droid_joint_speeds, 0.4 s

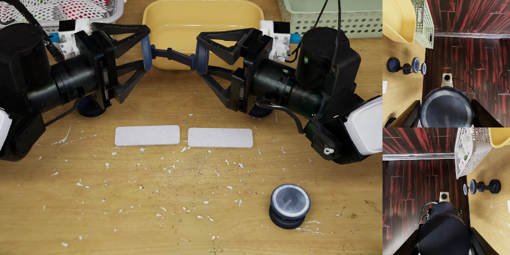R joints 32 83 25 56 -25 91, 293 -30 211, 54 84 -3, -3 -2 -100, 58. L joints -25 81 24 56 31 -91, 307 64 210, 55 -83 -3, 5 -1 100, 61. Camera -258 -1 726, 63 -1 -78, -1 -100 0

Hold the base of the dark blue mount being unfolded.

[-0.20, 0.20, 0.17, 0.05, -0.32, 0.02, 0.81, 0.13, 0.12, 0.11, 0.01, 0.27, -0.02, 0.77]
